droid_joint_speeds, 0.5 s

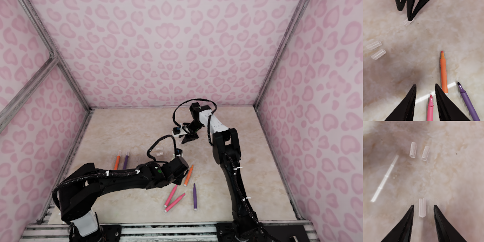R joints 17 146 129 -69 -35 -95, 457 -65 39, -12 57 -81, 93 35 11, 39. L joints -62 102 63 -21 -20 -34, 249 -34 66, 51 -23 -83, -38 -93 2, 38. Camera -114 -58 881, 64 0 -77, -2 -100 -1

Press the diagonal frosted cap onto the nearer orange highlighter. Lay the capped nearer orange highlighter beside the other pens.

[0.00, 0.00, 0.00, 0.00, 0.00, 0.00, 0.58, -0.14, 0.31, 0.23, 0.05, -0.05, -0.08, 0.59]
